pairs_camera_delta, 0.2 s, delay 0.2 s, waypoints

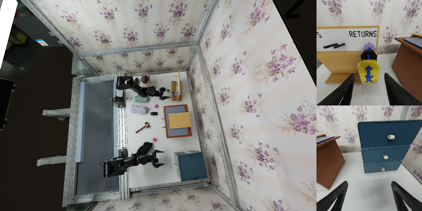R 37 447 1074, 98 3 19, 2 97 -24, 89. L 102 -110 1214, 99 4 17, 1 96 -27, 63. Camera 1279, 0 -27 -96

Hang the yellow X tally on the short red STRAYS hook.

L: position x=+1 y=+0 z=+2 rotation rx=+0.0 ry=-0.6 rz=+0.0 grip=-5
